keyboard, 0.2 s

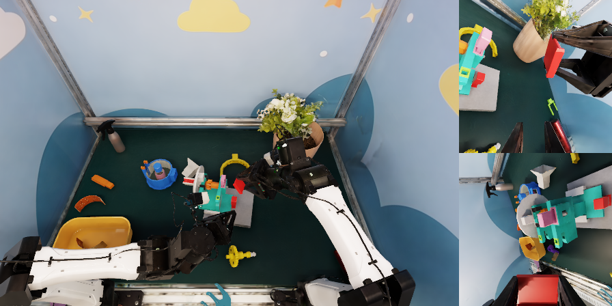R 46 619 395, -74 60 30, 52 79 -31, 43. L 1 652 302, 57 32 76, 67 -71 -21, 24. Camera 898, 0 77 63, 100 0 0

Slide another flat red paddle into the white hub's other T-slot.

R> d3 r13 w8 i2 e2 x43 L> d2 r8 w6 i5 q1 l1
